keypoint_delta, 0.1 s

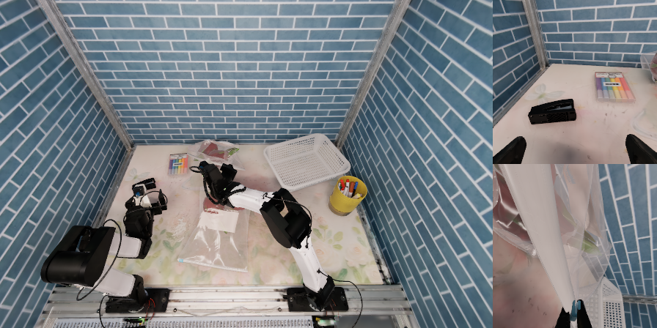R -71 749 604, 16 35 92, 41 -87 26, 7. L -398 774 481, -24 17 96, 97 5 23, 94. Camera 889, 0 77 64, 100 0 0

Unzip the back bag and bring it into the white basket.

R500503500499499500493511497 L500500500
